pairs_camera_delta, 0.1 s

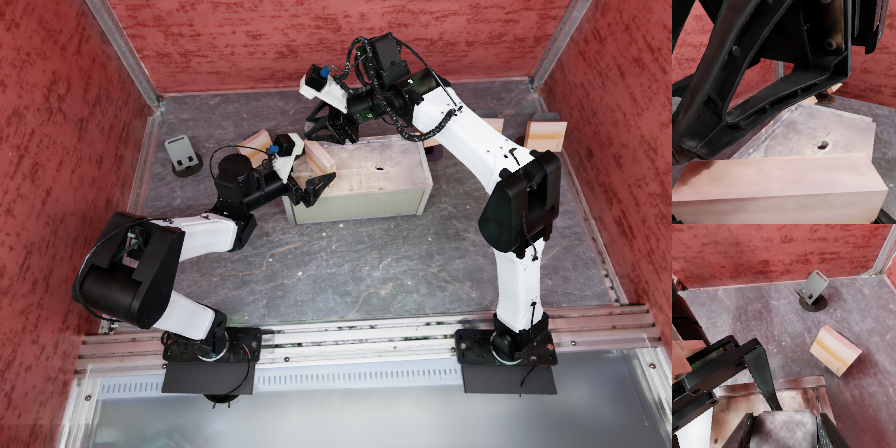R -46 -193 757, -86 20 48, 5 -88 47, 35. L -37 -128 794, 83 -47 31, 56 73 -39, 87. Camera 845, -1 -46 -89

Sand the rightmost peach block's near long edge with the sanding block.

R: position x=+9 y=-5 z=+2 rotation rx=+0.7 ry=-0.9 rz=-0.5 grip=-5 | L: rotation rx=+0.0 ry=-0.2 rz=+0.1 grip=-40
